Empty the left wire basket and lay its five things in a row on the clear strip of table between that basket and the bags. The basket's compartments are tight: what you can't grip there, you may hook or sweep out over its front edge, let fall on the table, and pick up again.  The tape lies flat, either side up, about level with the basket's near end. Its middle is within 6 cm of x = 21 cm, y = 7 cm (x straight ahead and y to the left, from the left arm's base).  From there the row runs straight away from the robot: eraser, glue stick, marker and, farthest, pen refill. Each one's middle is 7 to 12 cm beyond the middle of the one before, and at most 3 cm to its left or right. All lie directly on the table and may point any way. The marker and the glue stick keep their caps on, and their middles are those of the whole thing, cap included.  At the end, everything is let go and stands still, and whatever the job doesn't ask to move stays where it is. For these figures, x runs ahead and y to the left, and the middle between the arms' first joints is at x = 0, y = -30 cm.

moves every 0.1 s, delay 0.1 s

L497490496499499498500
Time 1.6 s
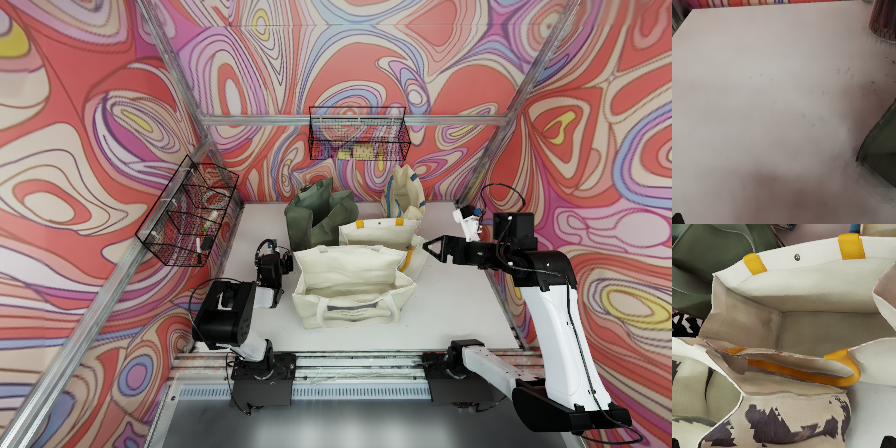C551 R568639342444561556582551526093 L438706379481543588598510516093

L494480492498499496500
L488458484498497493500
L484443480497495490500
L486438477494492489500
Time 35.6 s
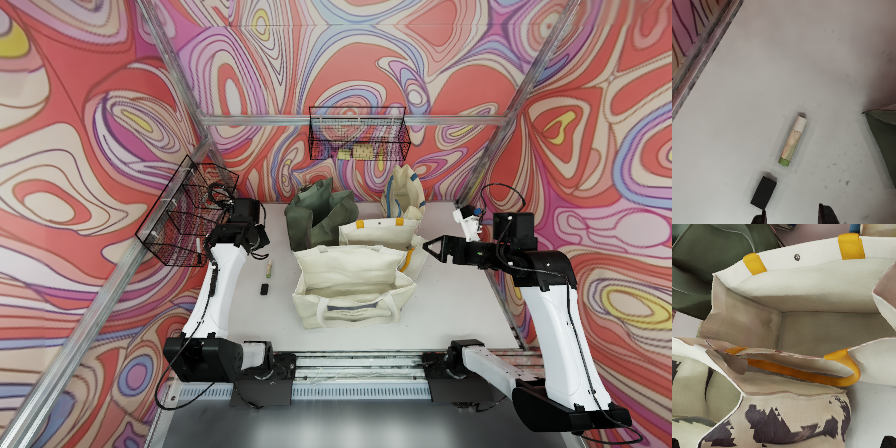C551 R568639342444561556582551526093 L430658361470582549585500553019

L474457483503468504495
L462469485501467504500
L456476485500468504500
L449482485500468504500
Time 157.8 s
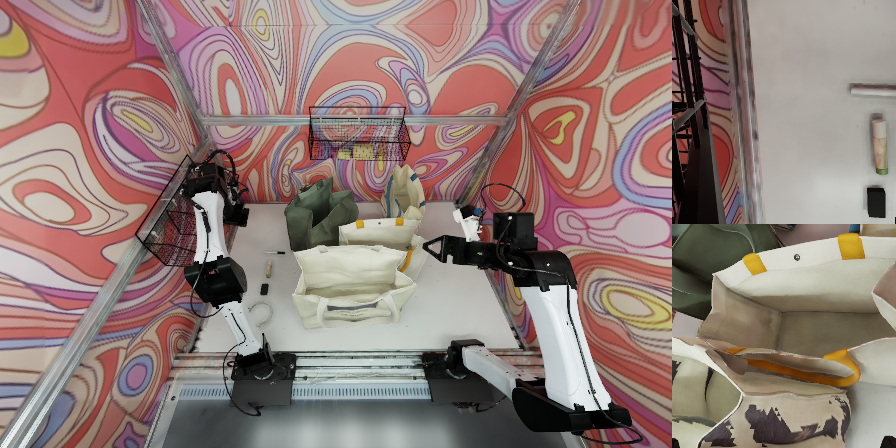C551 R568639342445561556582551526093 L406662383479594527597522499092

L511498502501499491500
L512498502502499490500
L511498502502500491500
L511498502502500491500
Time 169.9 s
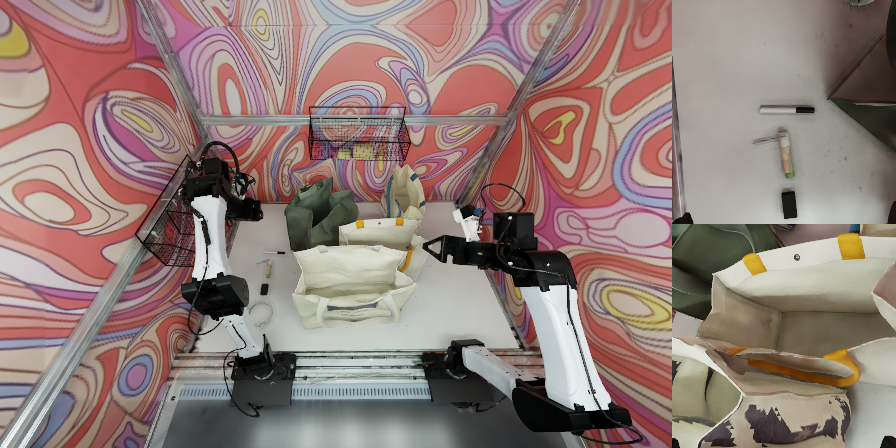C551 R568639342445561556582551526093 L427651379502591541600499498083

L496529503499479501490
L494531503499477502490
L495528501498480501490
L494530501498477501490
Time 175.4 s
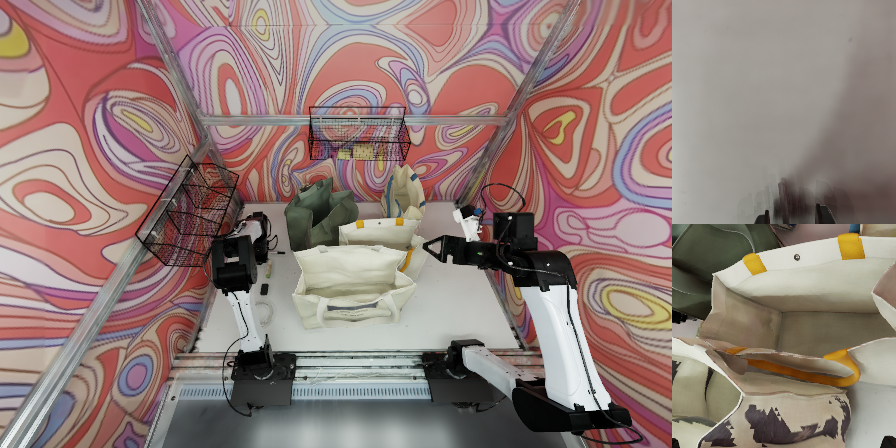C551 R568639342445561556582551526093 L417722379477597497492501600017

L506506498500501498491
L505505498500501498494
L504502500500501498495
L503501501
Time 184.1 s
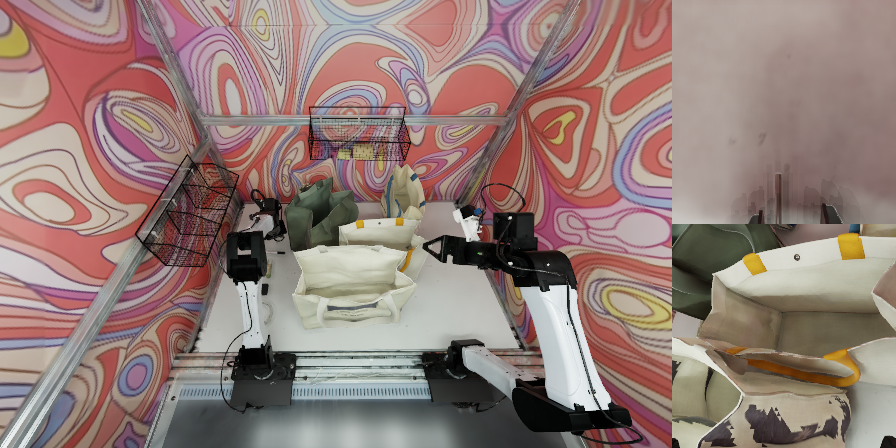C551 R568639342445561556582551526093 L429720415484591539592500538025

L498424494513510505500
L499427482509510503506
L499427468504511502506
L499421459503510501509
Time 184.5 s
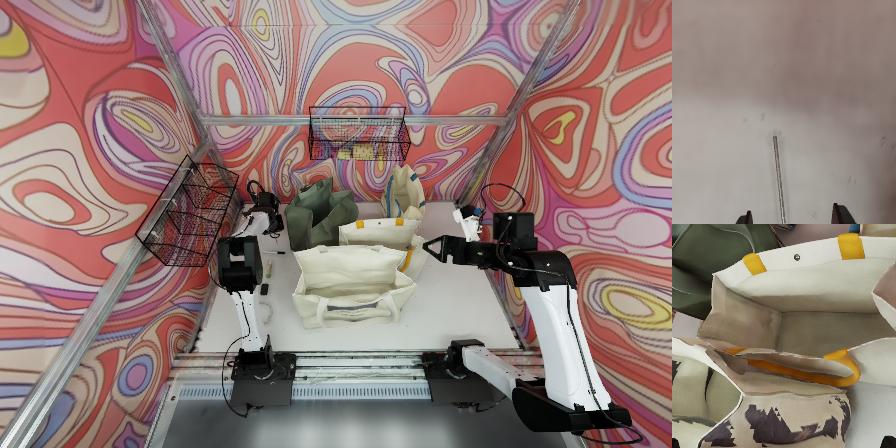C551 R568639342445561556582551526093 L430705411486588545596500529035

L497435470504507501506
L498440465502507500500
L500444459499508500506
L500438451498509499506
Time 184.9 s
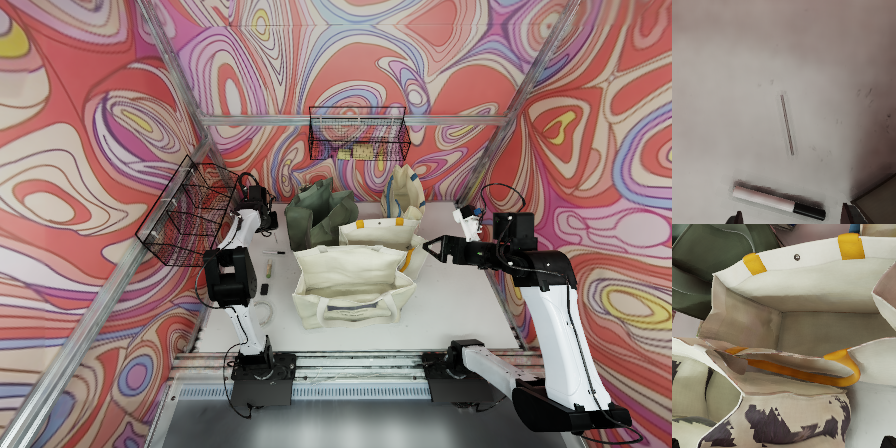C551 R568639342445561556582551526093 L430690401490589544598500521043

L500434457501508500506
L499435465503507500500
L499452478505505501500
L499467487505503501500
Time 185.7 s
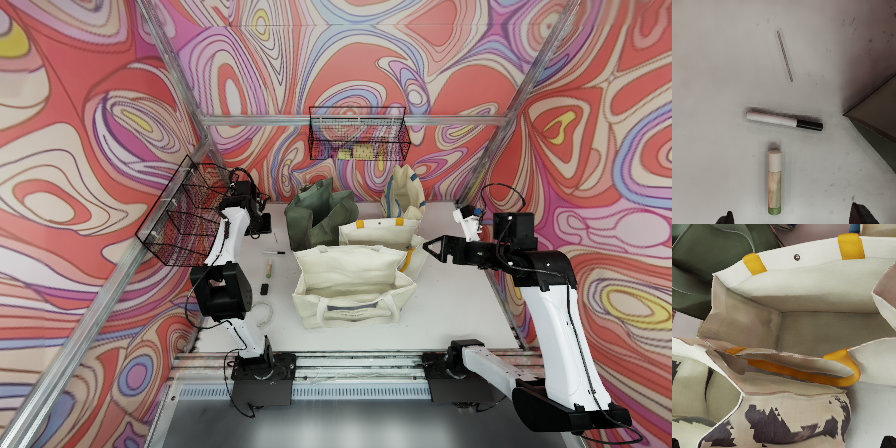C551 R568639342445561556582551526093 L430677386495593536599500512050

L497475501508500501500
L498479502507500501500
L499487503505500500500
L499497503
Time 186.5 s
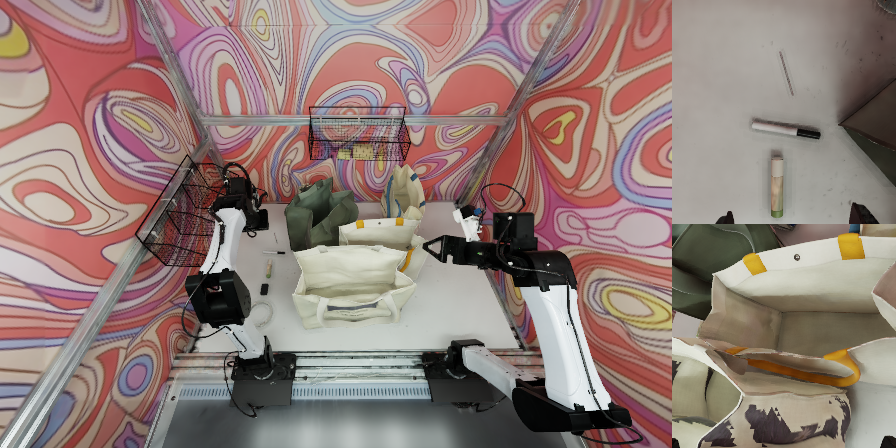C551 R568639342445561556582551526093 L430670386495590543599500512050

L500503500
L501503500
L501503500
L500503499
L500503499
L500503500
L500503500
L500503499
L500503500
L500503500
L500503499
L500503499
L500503499
L500502500
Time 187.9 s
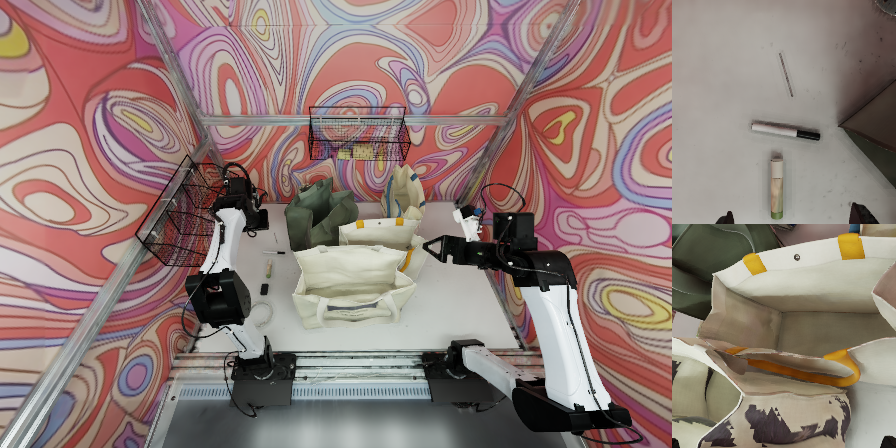C551 R568639342445561556582551526093 L430670386495590543599500512050

hold
hold
hold
hold
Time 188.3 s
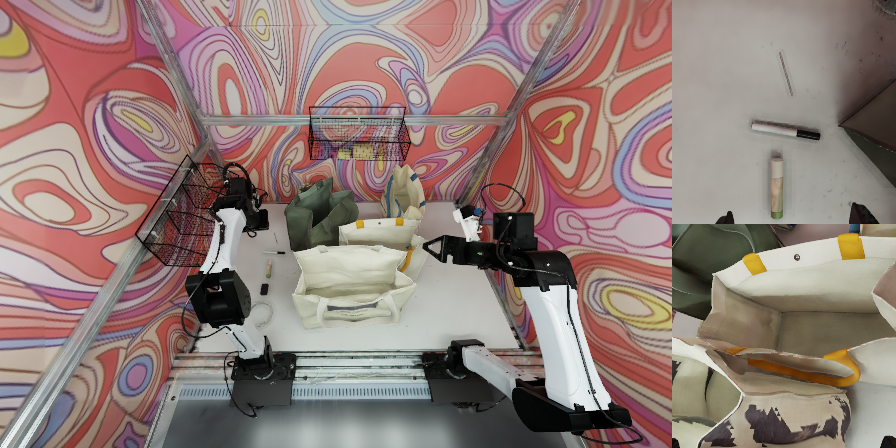C551 R568639342445561556582551526093 L430670386495590543599500512050

done
